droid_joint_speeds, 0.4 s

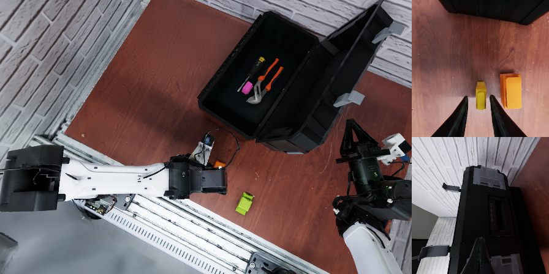R joints -6 90 38 52 -41 90, 434 -245 228, 83 56 -2, -2 0 -100, 0. L joints -62 94 55 -39 -20 -60, 195 58 44, 37 1 -93, 1 -100 -1, 34. Camera 143 3 754, 20 10 -97, 44 -90 -1

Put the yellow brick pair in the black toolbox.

[0.00, 0.00, 0.00, 0.00, 0.00, 0.00, 1.00, 0.01, 0.07, -0.06, 0.13, 0.01, 0.02, 0.66]
